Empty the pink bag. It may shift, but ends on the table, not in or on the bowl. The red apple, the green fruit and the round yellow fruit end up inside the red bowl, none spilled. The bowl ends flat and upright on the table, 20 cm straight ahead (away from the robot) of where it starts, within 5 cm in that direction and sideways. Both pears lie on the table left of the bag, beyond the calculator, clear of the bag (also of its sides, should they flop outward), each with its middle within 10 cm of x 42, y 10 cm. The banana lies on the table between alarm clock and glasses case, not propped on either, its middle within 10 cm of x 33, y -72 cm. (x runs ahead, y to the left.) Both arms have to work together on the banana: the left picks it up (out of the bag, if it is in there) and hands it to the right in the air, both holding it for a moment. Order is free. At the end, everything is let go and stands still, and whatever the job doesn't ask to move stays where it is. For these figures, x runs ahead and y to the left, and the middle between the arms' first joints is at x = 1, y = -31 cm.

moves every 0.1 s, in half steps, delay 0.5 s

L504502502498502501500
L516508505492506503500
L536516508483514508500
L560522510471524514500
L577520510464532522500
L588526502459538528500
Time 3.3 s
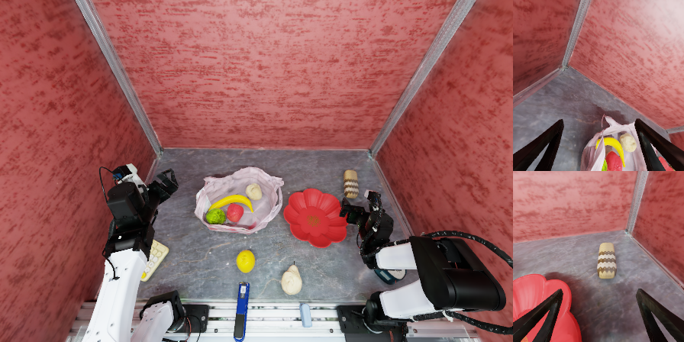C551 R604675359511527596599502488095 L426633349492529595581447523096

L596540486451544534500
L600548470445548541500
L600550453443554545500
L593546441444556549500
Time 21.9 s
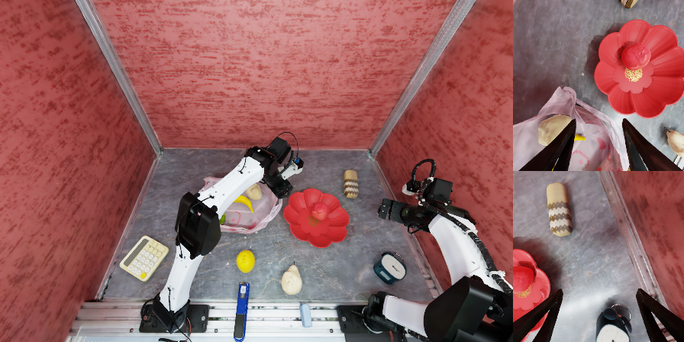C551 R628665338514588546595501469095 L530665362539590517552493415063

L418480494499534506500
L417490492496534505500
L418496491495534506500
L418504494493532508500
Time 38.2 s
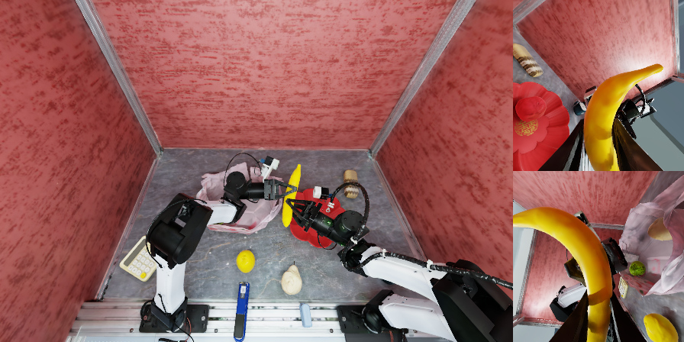C551 R529644336417496555503599511021 L537640347599486497487415450052

R544506475498502494500 L467506502
R567518473494502485500 L454510495502500506528
R576540475485504474500 L441514491501500512528
R578568487475504464500 L441512484506500521515
R573588488468502457500 L446514478509502528500
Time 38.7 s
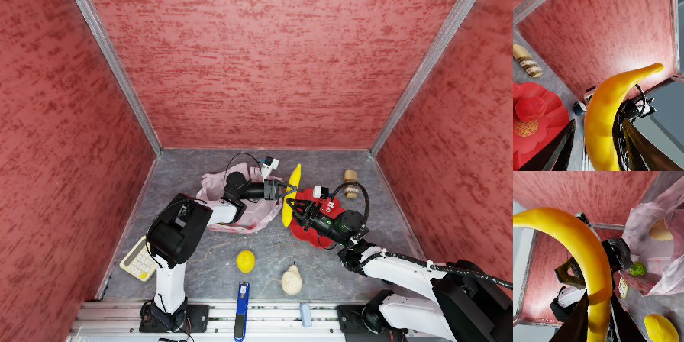C551 R528644336417496555503599511021 L537640347599486497487415450065

R571596492465500456500 L455526466509502536500
R568588491468498457500 L461544457505502541500
R569576489469496458500 L464562452501502544500
R569570486472496459500 L462572449497502547500
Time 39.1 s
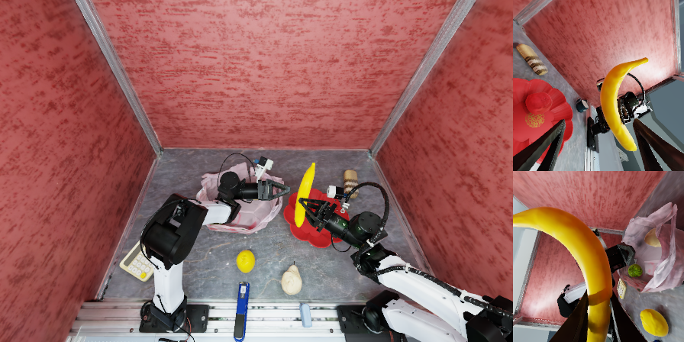C551 R540640334420498560508599514021 L531641347599489498489415448092

R571566485473496460500 L460574450497500547500
R570566483474496462500 L459566451500498547500
R570568483473496463500 L460554453503498545500
R570568483471496464500 L460546453506498545500
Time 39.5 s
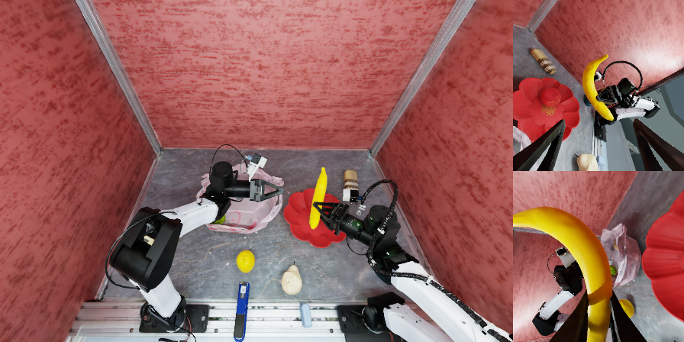C551 R554650336426522564528596500021 L525638343600502499501421439092

R570566483473496463500 L460544450508500544500
R571562482474498465500 L461542447506500545500
R572560483475500464500 L462540446506500545500
R576558485475500464500 L464538445506502545500
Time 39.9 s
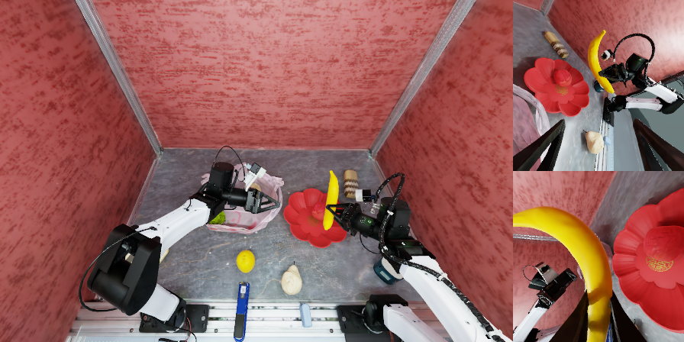C551 R567656337435542563547588489021 L520645336597523499517424437092

R579558489477502462500 L464538445508502544500
R580556490477502462500 L462538449508500544500
R582556489476504461500 L462540449508500544500
R583554491474504462500 L460546450505498544500
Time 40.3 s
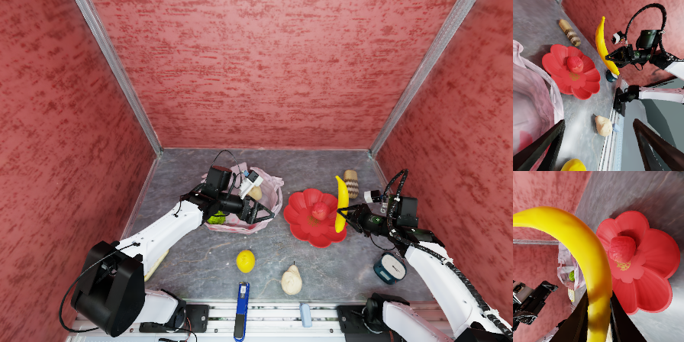C551 R578662337444558559560578480021 L515649331592539503531432434092

R584552492475504464500 L459556448503498545500
R584552492475506464500 L457562449502496546500
R584552490477506462500 L456568451503496548500
R586550491477506462500 L455566453503496548500
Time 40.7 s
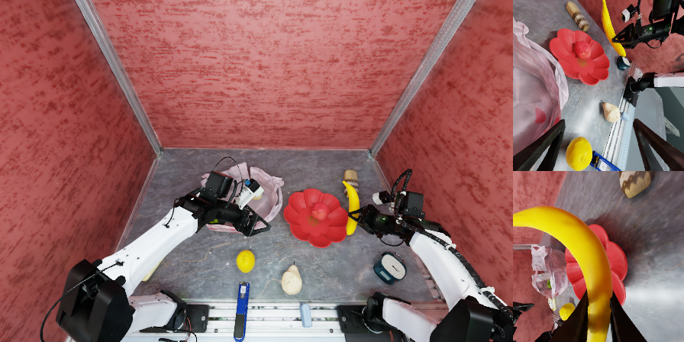C551 R591669338458573555572563472021 L510652324583556506543444429092

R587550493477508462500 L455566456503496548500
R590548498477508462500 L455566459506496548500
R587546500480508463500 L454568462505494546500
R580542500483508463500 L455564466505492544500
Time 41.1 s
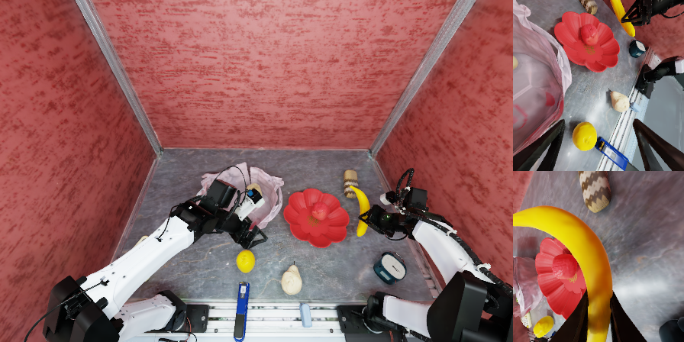C551 R605677339477585547583542463021 L506657317569571511553460425092

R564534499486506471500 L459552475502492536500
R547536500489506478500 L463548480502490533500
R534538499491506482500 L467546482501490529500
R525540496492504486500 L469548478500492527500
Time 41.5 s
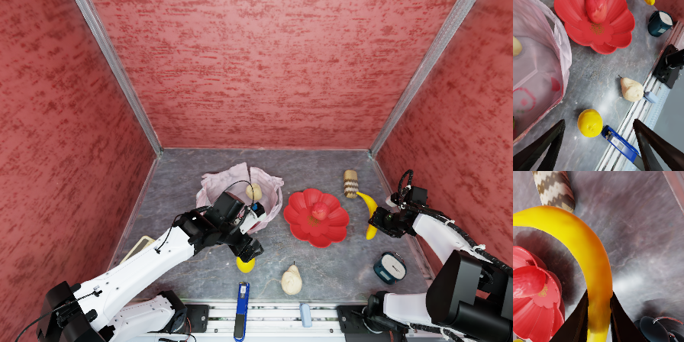C551 R618684338495592538587523457021 L503663311554583515558475423092

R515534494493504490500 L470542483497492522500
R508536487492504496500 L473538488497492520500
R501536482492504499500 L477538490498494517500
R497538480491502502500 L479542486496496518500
